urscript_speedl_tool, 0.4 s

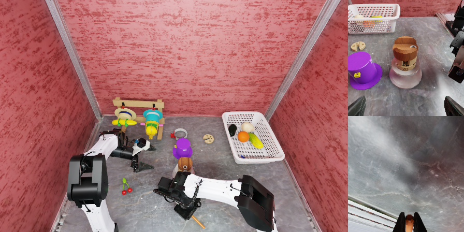R 82 839 222, 20 97 -13, 66 -3 75, 8. L -90 717 420, 94 35 -1, -1 0 -100, 88. Camera 888, 1 72 69, 100 -2 0

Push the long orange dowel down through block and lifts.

speedl(in_tool([0.042, 0.052, -0.103, -0.17, 0.59, 0.36]), a=5) # right
rq_move(255) # right
speedl(in_tool([0.000, 0.000, 0.000, 0.00, 0.00, 0.00]), a=5) # left
rq_move(8) # left
